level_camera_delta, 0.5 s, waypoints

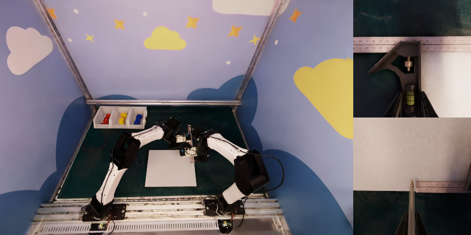R 141 816 401, -11 99 0, -2 0 100, 7. L 43 860 511, 51 86 1, 2 0 -100, 27. Camera 891, 2 74 67, 100 -3 0

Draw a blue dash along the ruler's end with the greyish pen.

R501503502501501499493 L500500500500500500473
